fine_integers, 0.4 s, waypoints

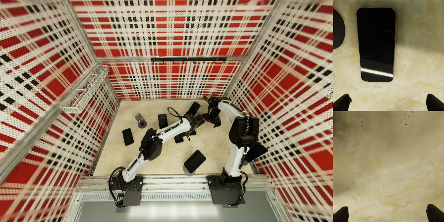R 380 -286 96, -9 3 -100, -38 -93 1, 93. L 295 -73 100, 22 7 -97, 22 -97 -2, 93. Camera -53 54 799, 63 0 -77, 0 -100 0
37969,-28610,9574,-30664,6027,1506,9278,29458,-7341,10006,-30591,-3421,-3544,9253

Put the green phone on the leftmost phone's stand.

37963,-28610,9575,-30667,6027,1526,9362,32601,-4512,4285,-30422,-3300,-5755,9380
